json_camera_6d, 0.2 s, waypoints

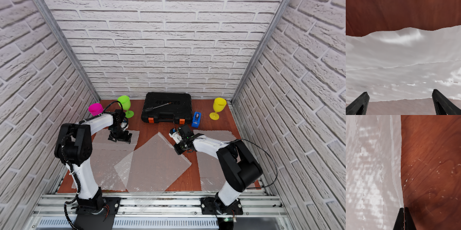R 23 211 830, -41 37 83, 73 -40 55, 2. L -337 177 866, -2 68 74, 99 10 -6, 89. Camera 805, 1 -63 -78
{"right": {"position": [0.023, 0.211, 0.830], "rotation": [-0.539, -0.835, 0.108, 0.734, -0.404, 0.546], "gripper": 0.002}, "left": {"position": [-0.337, 0.177, 0.866], "rotation": [0.120, -0.730, 0.673, 0.993, 0.104, -0.064], "gripper": 0.089}}

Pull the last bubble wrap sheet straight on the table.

{"right": {"position": [0.028, 0.214, 0.827], "rotation": [-0.555, -0.822, 0.125, 0.736, -0.416, 0.534], "gripper": 0.000}, "left": {"position": [-0.336, 0.181, 0.876], "rotation": [0.120, -0.739, 0.663, 0.993, 0.104, -0.063], "gripper": 0.090}}
